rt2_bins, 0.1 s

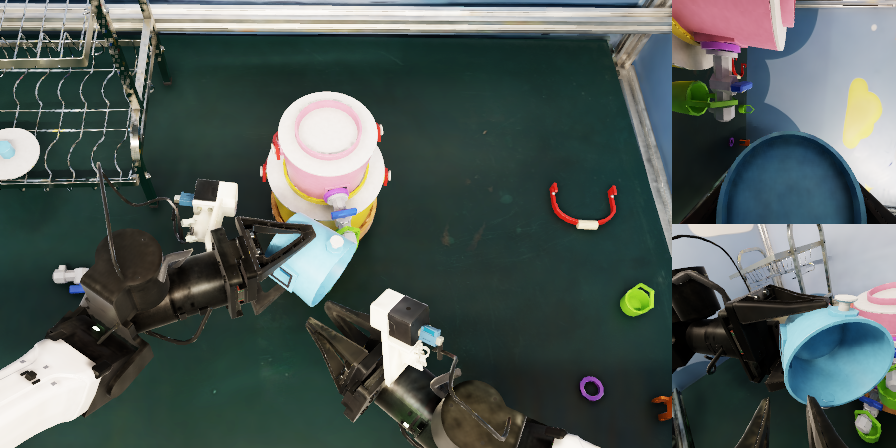R 191 -24 220, 69 72 -3, 69 -67 -28, 27. L 267 4 225, 34 -94 -8, 4 -8 100, 76. Camera -4 4 866, 43 -6 -90, -3 -100 5

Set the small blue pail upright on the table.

0 130 130 128 128 129 128 179 128 128 128 128 128 128 83
